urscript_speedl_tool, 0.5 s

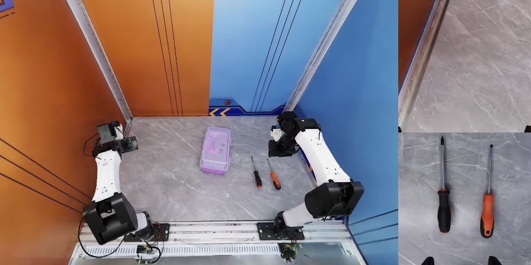R 359 664 428, 0 99 14, 100 0 1, 42. L -374 658 487, -17 74 65, 97 -1 26, 93. Camera 873, 0 76 65, 100 1 0

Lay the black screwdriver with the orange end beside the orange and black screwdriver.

speedl(in_tool([0.000, 0.000, -0.001, 0.00, 0.00, 0.00]), a=5) # right
rq_move(139) # right
speedl(in_tool([0.000, 0.000, 0.000, 0.00, 0.00, 0.00]), a=5) # left
rq_move(0) # left
